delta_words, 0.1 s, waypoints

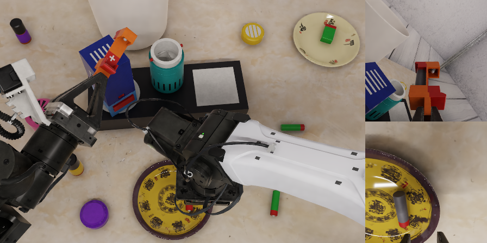R 52 686 170, 0 100 -1, 100 0 -3, 26. L -115 488 283, 49 -7 87, 53 -77 -36, 5. Camera 745, 2 91 42, 100 -2 0

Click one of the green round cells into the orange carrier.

R right 93 down 2 near 4 cw 8 open 6 L right 1 near 1 tipaway 0 close 5
